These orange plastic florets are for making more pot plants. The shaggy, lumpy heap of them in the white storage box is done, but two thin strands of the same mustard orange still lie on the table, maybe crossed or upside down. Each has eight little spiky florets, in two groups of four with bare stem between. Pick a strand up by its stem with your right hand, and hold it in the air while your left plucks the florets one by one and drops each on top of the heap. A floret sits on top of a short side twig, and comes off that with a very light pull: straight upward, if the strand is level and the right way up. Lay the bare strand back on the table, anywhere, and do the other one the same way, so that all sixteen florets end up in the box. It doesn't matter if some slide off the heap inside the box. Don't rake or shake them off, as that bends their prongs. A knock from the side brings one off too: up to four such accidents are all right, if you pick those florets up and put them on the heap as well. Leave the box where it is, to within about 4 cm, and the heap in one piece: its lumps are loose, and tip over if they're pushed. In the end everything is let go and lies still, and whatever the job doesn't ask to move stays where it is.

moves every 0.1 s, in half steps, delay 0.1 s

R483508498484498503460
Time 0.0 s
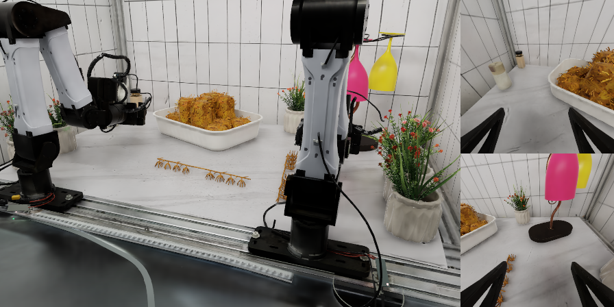C522 R562565457523521595597506475093 L418565513507518598600504492093

R467516497471498506460
R454518496459498509460
R456528495449500511469
R461550488439502513479
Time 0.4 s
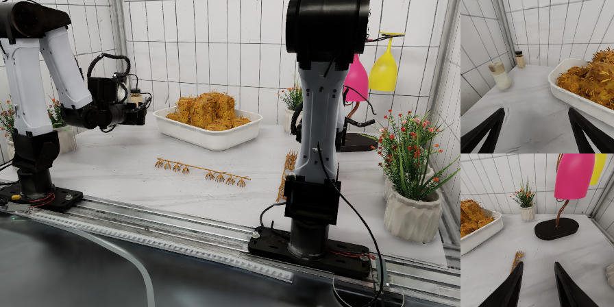C522 R556563458519529594597506478037 L418565513507518598600504492093

R461564480434504514494
R458566474434504514500
R457556472435504512500
R459546472439504511500
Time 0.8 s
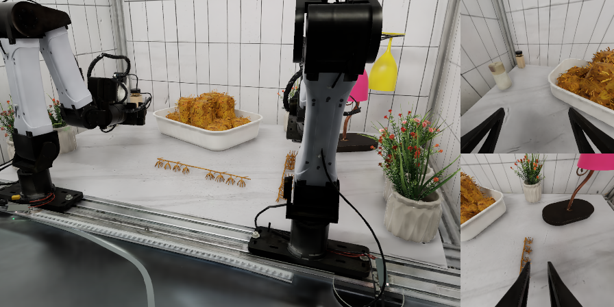C522 R549568458515552584598505479024 L418565513507518598600504492093

R460544474439504511500
R463544471443504510500
R467540470449504509500
R473532471457504507500
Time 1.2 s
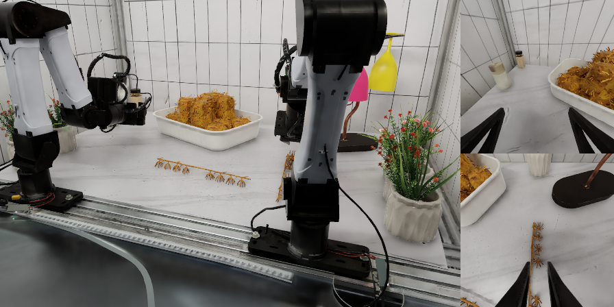C522 R541572457510573568598505480024 L418565513507518598600504492093

R485522477468504505500
R488514482474504504500
R489510486478504503500
R484508491480502502500
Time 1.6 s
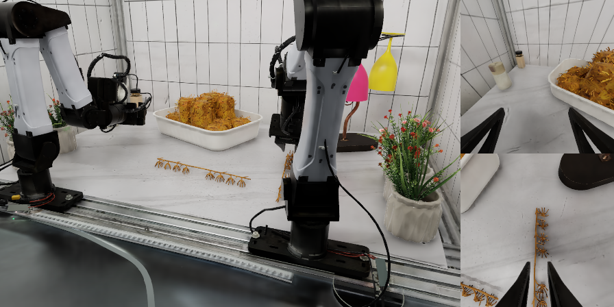C522 R537576454507584553598505479024 L418565513507518598600504492093

R482508494480500502500
R484508491480500502500
R486506493480502502500
R490504492486502503500
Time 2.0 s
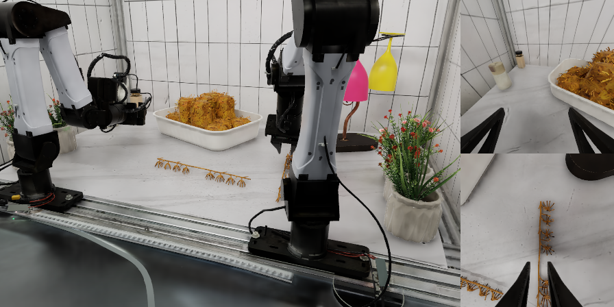C522 R534577454506589546598504479024 L418565513507518598600504492093

R494502493490502502500
R497500495494502501500
R497498497
R496498499
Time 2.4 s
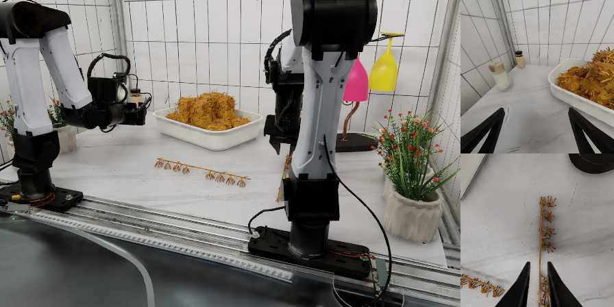C522 R534578453506590542598504478024 L418565513507518598600504492093

R496496501
R496498501
hold
hold
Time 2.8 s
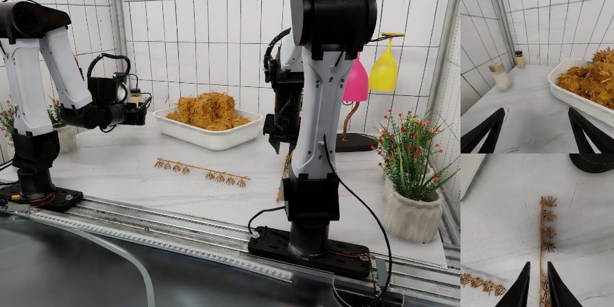C522 R533578453505591542597504478024 L418565513507518598600504492093

hold
hold
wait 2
R502514498494500499500
R501528494487500499500
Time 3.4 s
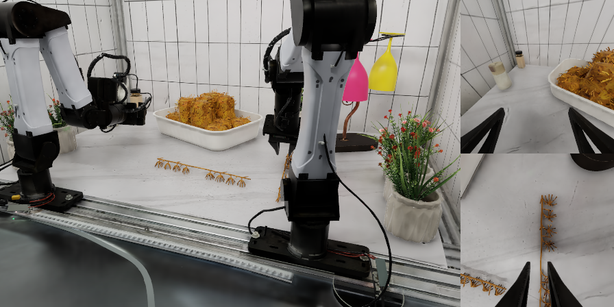C522 R533578453505591541597504478024 L418565513507518598600504492093

R502542489483500498500
R503544485483502498500
R504530489487502499500
R505524493491502498500
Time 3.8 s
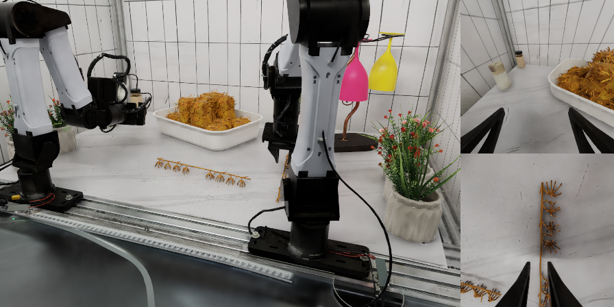C522 R533583452506594534597502478024 L418565513507518598600504492093

R503522495493502497500
R503522497493502497500
R504522499
R504518501496502499500
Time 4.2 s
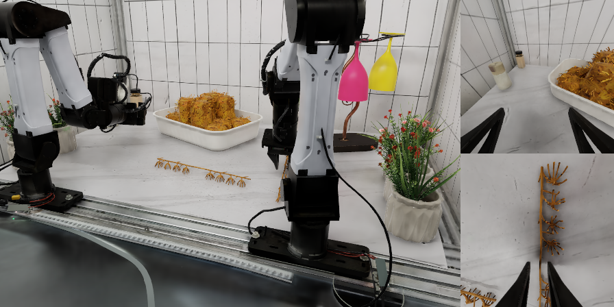C522 R533587451506596529597501477024 L418565513507518598600504492093

R505516503
R505518505498500498500
R505512505
R503508505
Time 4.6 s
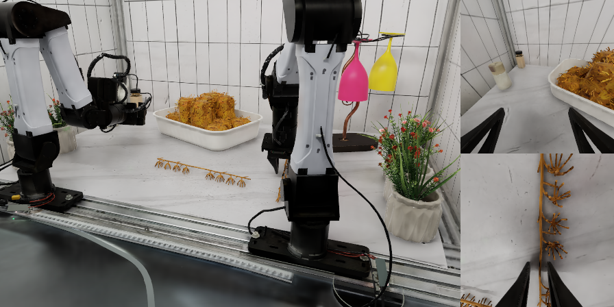C522 R533590450506596526597500477024 L418565513507518598600504492093

R505500505
R503500505
R505500505
R505500505
R505500503
hold
